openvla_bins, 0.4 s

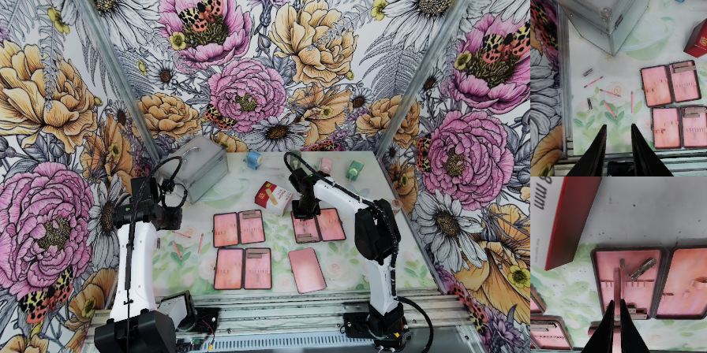R 151 169 950, -4 62 78, 100 -2 6, 8. L -298 138 765, -1 21 98, 100 4 0, 30. Camera 885, 2 -64 -76

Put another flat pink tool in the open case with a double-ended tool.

127 148 138 119 131 121 5 128 128 128 128 128 128 81
